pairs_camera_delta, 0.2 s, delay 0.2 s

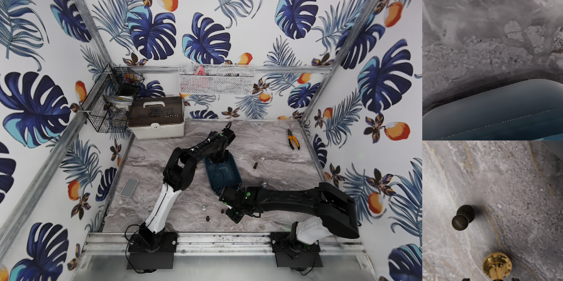R 103 332 813, -15 51 84, 65 -59 48, 29. L 39 116 994, 0 48 88, 100 8 -4, 11. Camera 887, 0 -62 -78

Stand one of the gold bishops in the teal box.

R: position x=+3 y=+5 z=+7 rotation rx=+0.1 ry=+0.1 rz=+0.0 grip=-4 | L: position x=+0 y=-3 z=-2 rotation rx=+1.1 ry=+0.5 rz=-1.1 grip=-5
